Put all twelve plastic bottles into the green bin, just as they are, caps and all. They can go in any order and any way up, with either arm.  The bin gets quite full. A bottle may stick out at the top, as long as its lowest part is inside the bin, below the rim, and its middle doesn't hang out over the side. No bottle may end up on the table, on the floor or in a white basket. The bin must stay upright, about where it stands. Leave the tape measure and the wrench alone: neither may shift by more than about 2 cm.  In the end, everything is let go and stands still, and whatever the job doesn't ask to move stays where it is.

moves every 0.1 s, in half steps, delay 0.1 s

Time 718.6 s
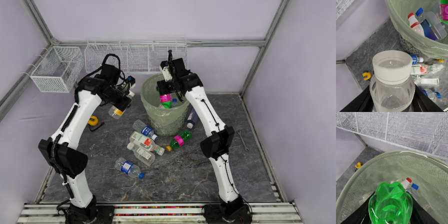C552 R489655411452567557584517551060 L443657388515587548579519441055

R464604498482488487500
R470592498485492490500
R473586497487494491500
R479576500490496494500
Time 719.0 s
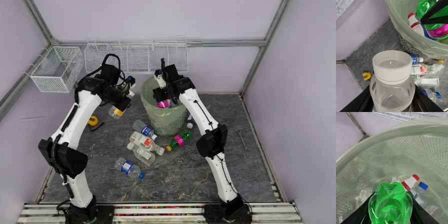C552 R484667408454575548582515555060 L443657388515587548579519441055

R482570505494496495500
R487552512
R490528518
R491508519506500502518
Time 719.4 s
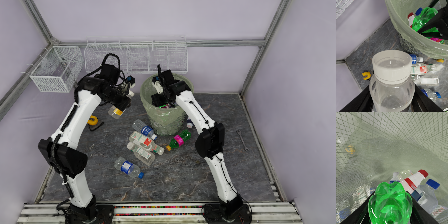C552 R483676406457580542582515555060 L443657388515587548579519441055

R491506519506500502518
R493506517506500502511
R492508515
R495510512
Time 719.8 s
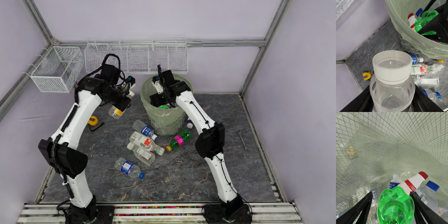C552 R482675407456578544582515556077 L444657388515587548579519441055

R498516506
R510500498499502499500
R522484493499504499500
R540454482503508497500
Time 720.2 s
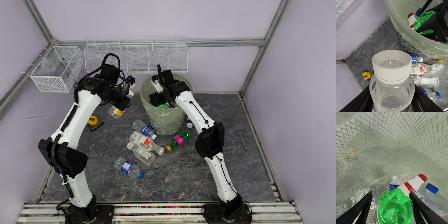C552 R482675409455577545581515556077 L444657388515587548579519441055

R559422472505510497500
R577380453511512496500
R591344439517516496500
R596344428518516495500
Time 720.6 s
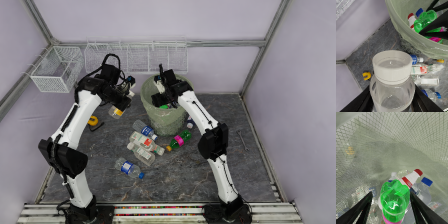C552 R487670405458578547583512554077 L444657388515587548579519441055

R592364424518516492500
R579406431511516491500
R569436441506514490500
R549468460501510490500
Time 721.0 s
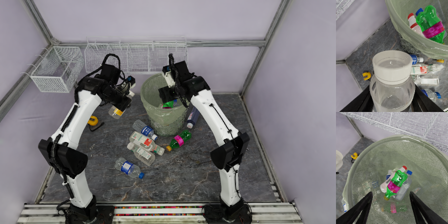C552 R497649395462572558587506550077 L444657388515587548579519441055

R534484474498508493500
R526490483497506495500
R522490485
R519488485
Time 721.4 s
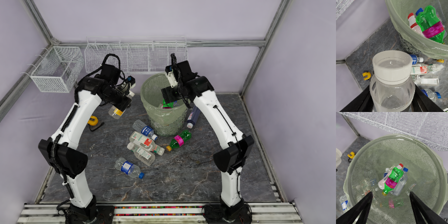C552 R501647393466573559588503547077 L443657388515587547579519441055

R518486486
R515484486
R512480489
R507480493
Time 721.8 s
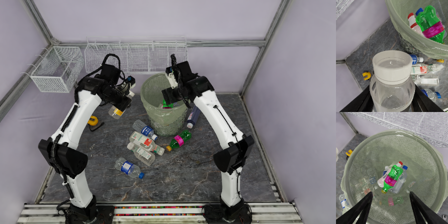C552 R502648392468575558588502547077 L443657388515587547579519441055

R504484496
R500492500
hold
hold
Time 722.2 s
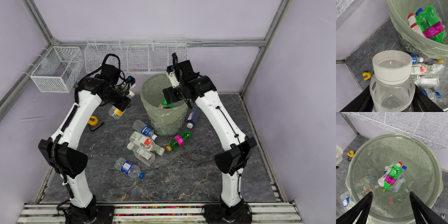C552 R503646391467574559588502547077 L443657388515587547579519441055

hold
R516500500499502501500 L507492498499494492500
R531500501497504503500 L514482494502488483500
R555502498495506506500 L524468492502480467500
R573506496493508507500 L533456487502474456500
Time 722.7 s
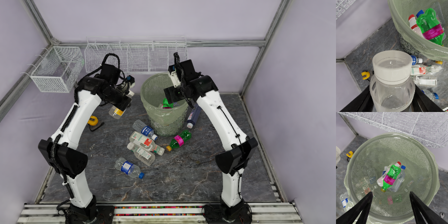C552 R505645391468574560589502545077 L444657388516587548582516445055

R586510493492508509500 L544438483504466442500
R588510495492508512500 L551424481504462432500
R589516499492508512500 L557418484504460423500
R589522502491508513500 L562420488502458419500
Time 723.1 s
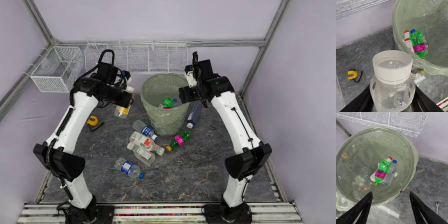C552 R520645390471575559593507537077 L448651387526582551591498458055

R578532508491510513500 L565422499499460419500
R569540513491510513500 L571422507498462418500
R551552524489512512500 L576424522497464422500
R542560532488516511500 L577428531496466427500
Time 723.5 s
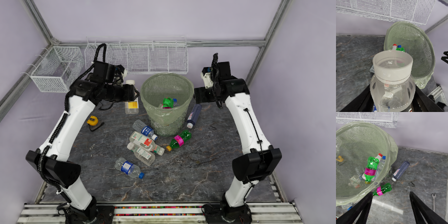C552 R537649390473577558596513526077 L457641385541570558591465478055

R531574546485522511500 L584440547498468436500
R526594561482528511500 L589454566498470445500
R520618577475532510500 L597492589499474459500
R521630582474538509500 L598526600497474470500
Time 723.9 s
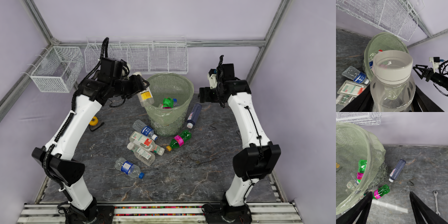C552 R544657395477579556597519513077 L472632391553556564576435494055

R518630585475540507500 L594556605498476485500
R518614585482542505500 L591566602502476494500
R515604583489540504500 L576572589504478501500
R513606579492540503500 L564576578506480508500
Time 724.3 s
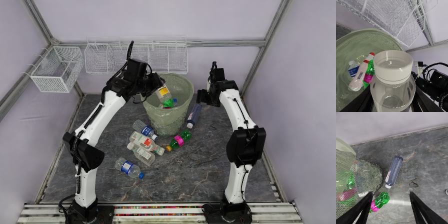C552 R546676406484586548597522493077 L488643404551556566572430504055

R507608570493536502500 L545580558502484513500
R504610565496532502500 L532582545500484516500
R499602555499528501500 L518582524495486517500
R490596547501524501500 L512580511493488517500
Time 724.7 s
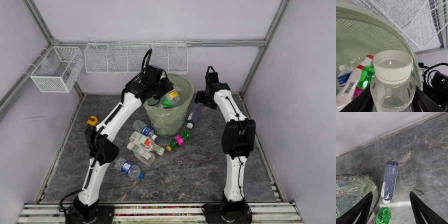C552 R548690415492588546594522474077 L497657412543559568575435509055

R482590538503520500500 L508572499491492516500
R479594530501518499500 L507572495491492516500
R480592522499514499500 L504572493490494515500
R483588519497512497500 L502574491488494516500
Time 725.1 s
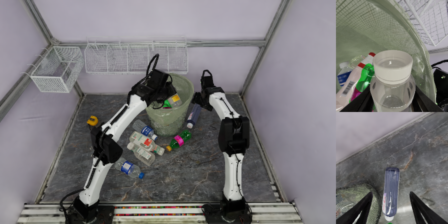C552 R546698421496587550591524466077 L499663411538564567578439513055

R489570512497510497500 L498558496492496512500
R495558506496506496500 L496542502496496510500
R496548502494504498500 L496536504498496509519
R497546500494502498500 L496520507500496506519
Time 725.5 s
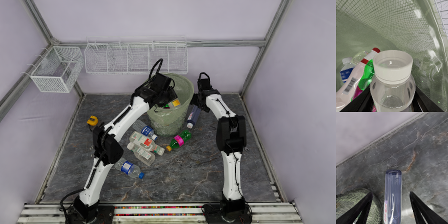C552 R545702423498586551590524463077 L500669409535568564580443516058

R496546499494500498500 L498518506500498506513
R496548499494500498500 L499518504
R496544496491500498500 L499518504
R495532493493500499500 L502518504
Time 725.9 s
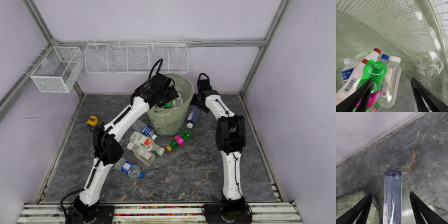C552 R545705423499586551589523462077 L499669410534568565581443517073

R498514496 L499500501503504505500
R500496497 L499480499507510507500
R501492499 L491442492515520510500
R501492499 L484412485521528513500
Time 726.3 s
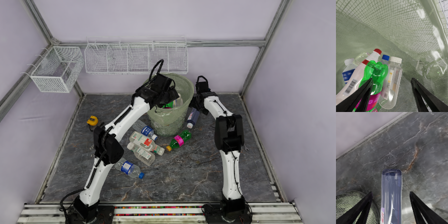C552 R544709423499588548590522461077 L499670410533568565582445515073

R501494499 L468384466524534516500
R501492499 L457364443522540517500
R501492499 L434362420521540519500
R501492501 L419372407518538519500
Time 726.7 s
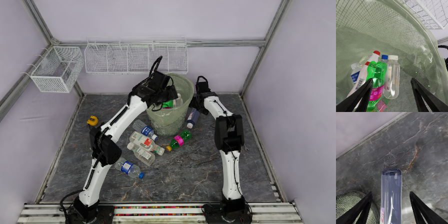C552 R544709422499588548590522461077 L497662406536567565588453499073

R501492501 L424408411511532518500
R500492500 L439434424509528514500
R500492500 L460464449505522510500
R500492500 L477480466500516506500
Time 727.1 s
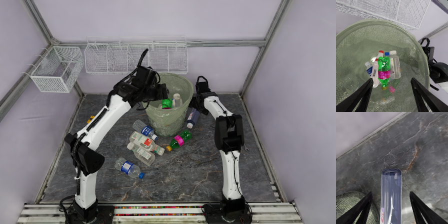C552 R544710422499588548590522461077 L487649395539566564591461485073

R500492500 L489476482501510501500
R500492500 L491474484501508499500
R500492500 L491472486503506497500
R501492501 L492470488503506497500
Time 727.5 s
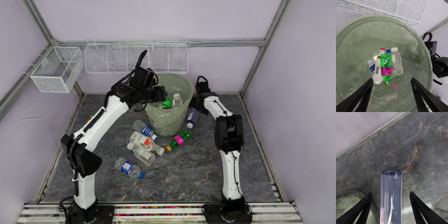C552 R544710422499588548590522461077 L486650393539568562591463482073

R501492501 L491470489504504496500
R500494500 L492470491504502496500
R500494500 L494470492504502496500
R500496500 L498482496
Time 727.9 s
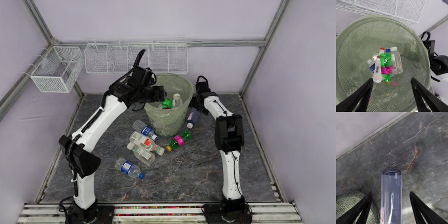C552 R544709422499588548590522461077 L485648392541568561591463480074

L500494500
L501504501
L500506503
L500506503
L500504503
L500506503
L500506503
L501504501
L501504501
L501504501
R506494484497502500500 L489496488496496499500
R509488468494502500500 L476486476490492496500
R512478444490504502500 L456484456481486494500
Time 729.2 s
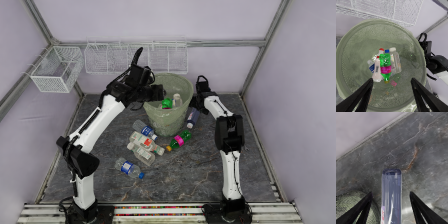C552 R544708422499588548589522461077 L484646391542567561590462480074

R513468428488506505500 L440476438474482490500
R507462407486508506500 L429488424467478486500
R501460394483510507500 L426510418457474486500
R488464377482512505500 L427552414448470486500
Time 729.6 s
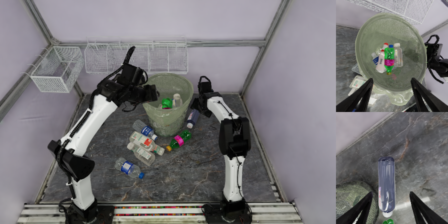C552 R546702410500590544588521457077 L475644384540572557590457492074

R478466374480514504500 L430586416438468488500
R457476368480514504496 L433608416436468488506
R448482369480516501500 L436606419437466487506
R443492372483520498492 L437602417441464488509
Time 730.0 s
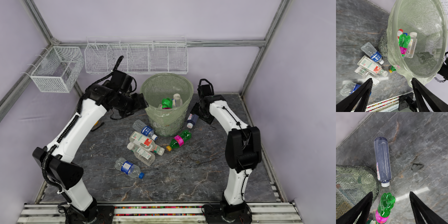C552 R541693391499592538585521451075 L463655373535584541587455518077

R440496375484522497494 L440596417444464488506
R433506382486524495492 L441596419446464489509
R431512388487526494494 L441598419444464491506
R425526401487530491500 L441600419443462492500
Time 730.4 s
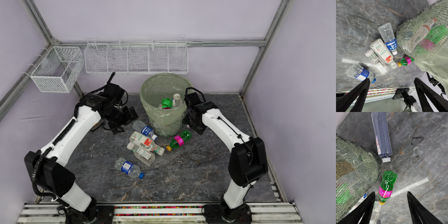C552 R528690372500594534581519445066 L452671362533592523580460545088

R422536410485532490500 L443600417444462493500
R425546431484534485500 L445598417446462495500
R428558449482534484500 L448592417447464496500
R432562472482532481500 L454582425452466497500
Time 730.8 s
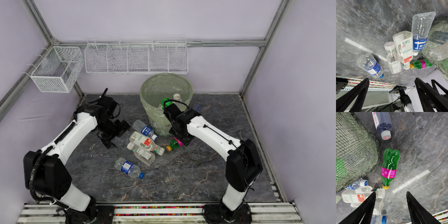C552 R512692359504596528576515437064 L442688351532595504568474569089

R439562478483530483500 L459576432456470498500
R455564479480526480500 L465566437460472500500
R465564479480524480500 L470562441463476499500
R478558480482520478500 L476554446466478502500
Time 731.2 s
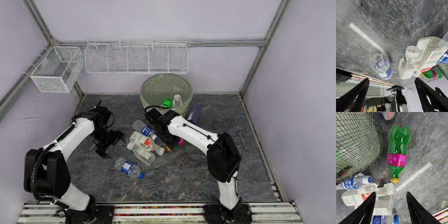C552 R498698357509597523568511428064 L434698343533594492557487581089

R482552481485516481500 L479550452467482501500
R495538482488510484500 L488538460473488500500
R503528484491506486500 L495526466479492500500
R512522487491504486500 L500516470482494500500
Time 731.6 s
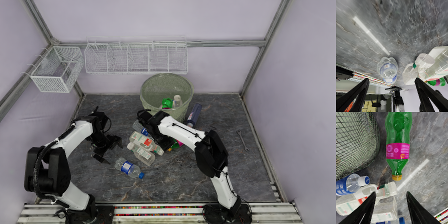C552 R493702356514597518563505423064 L431704340533593487551494586089

R511522488492502488500 L501514472483494501500
R509524490492500488500 L501514472483494501500
R509526490492500488500 L502514470483496501500
R508522491494498489500 L503512473484496500500
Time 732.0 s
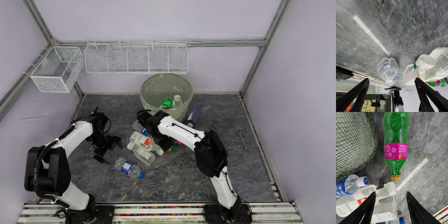C552 R494702356515597517562504422064 L431704340533593487550495586089

R505512494495498493500 L501506477487498499500
R504502498 L500502484492500501500
L501500490
L500500494
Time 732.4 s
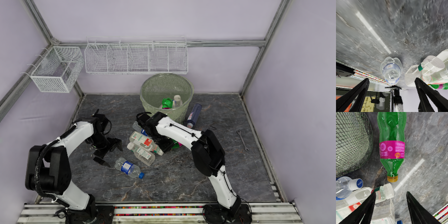C552 R494705354519597513562499422064 L431705337533593482549499587089

hold
hold
hold
hold
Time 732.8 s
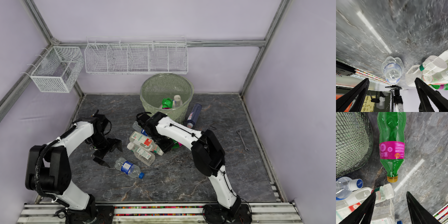C552 R495705355519597514562499422064 L431705336533592481549501587089

R503510503506500505500 L510514495500498500500
R506522502512498511500 L519526490
R507534504518498516500 L529540486
R502524513525498523500 L535544494506494500500
R490514526531498528500 L531544504510494498500
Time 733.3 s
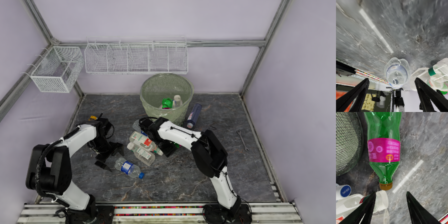C552 R498712352520597514563498422064 L433710332532592477549505587089

R485512532530498529500 L526542513513494498500
R485514535527498527500 L521532519513494498500
R485516535523498523500 L517528520511496496500
R486510533518500519500 L514518520510496498500
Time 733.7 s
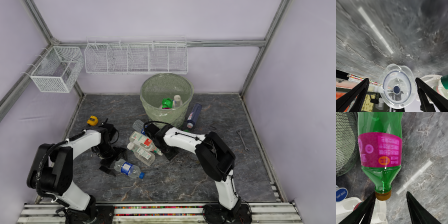C552 R499718352512597523564510424064 L437717330532592478547505588089

R489504533517500517500 L510512519508498497500
R490494529515500513495 L508504515507498498495
R494492522512500511495 L506502514507498498495
R494488516509500508492 L505502510507498498492
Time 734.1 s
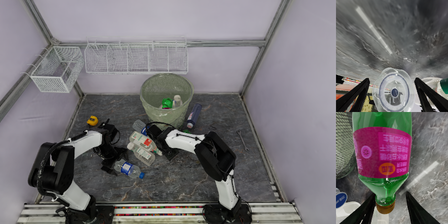C552 R498721355508596527564516425061 L437718331533592480547503588087

R497488513506502508492 L505502510504500498492
R499490510506502508492 L503502508504500498492
R499490510505502507492 L503500508504500498492
R499488507505502507492 L503498505503500500492
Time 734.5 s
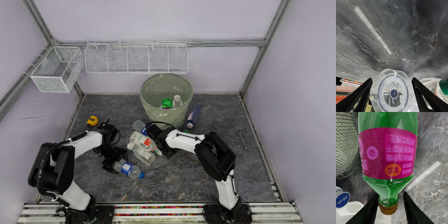C552 R498721356507596528564518425050 L438719331533592481546502589076

R498486506504500504492 L502498504501500499492
R497490503503500503492 L500498503501500499492
R500496500501500501492 L500498503501500499492
R501502499500500500492 L500498503501500501492
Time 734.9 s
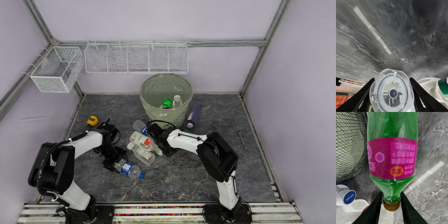C552 R497719357505595531563521425038 L438719332534592481546501589065

R501502499499500499492 L500496503501500501492
R510482495499500499492 L505480507506506500492
R516464491500500497492 L508462509510510501495
R533432489498496493492 L518434519521524503506
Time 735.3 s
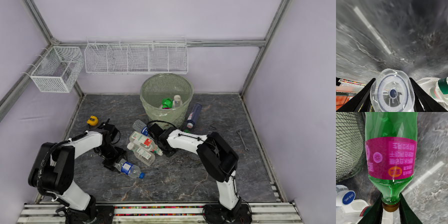C552 R498719357505595531563521425030 L438719332534592481546501589062

R549410487498494490495 L523412526530534505500
R562392493498488485495 L526400528536542508500
R568384499496484480506 L524402527538546512500
R564396500496480478500 L517418520532544512500
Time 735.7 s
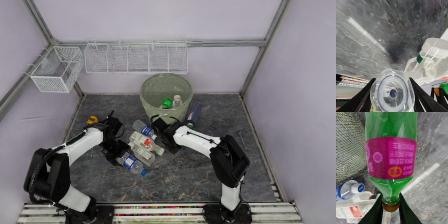C552 R503707356505595531565520426029 L443708336533594489557489581062

R558414498494480476500 L512430516529540512500
R543452490492484479500 L499456510519526512500
R526478489492490485500 L492474503513516509500
R515494489494494489500 L489484501509510508500
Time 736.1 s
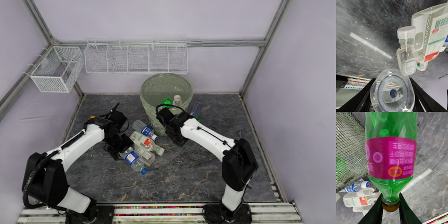C552 R511692357510594532572516432029 L448698340528596497572481566062

R508496494498496493500 L490486502509506505500
R504494498 L493484505509506502500
R503494500 L496484504509504502500
R501494501 L496486504507504501500
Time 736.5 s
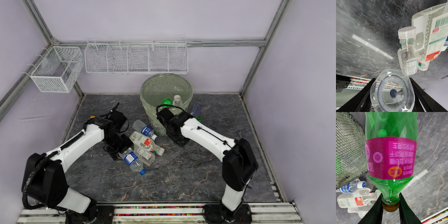C552 R512692356512595530574512433029 L447698339526596497574482565062

R499494501 L498490506
R499496501 L499494504
hold
hold
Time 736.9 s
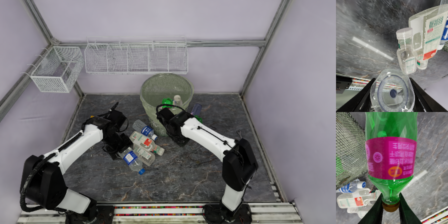C552 R512691357513594531574512434029 L446696340525597499575481563062

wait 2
R510482501501496496500 L506490505506506502500
R521464503505490491500 L512480511510512504500
R536434505509482484500 L518462519519524506500
R550412504513478477500 L523454523525532508500
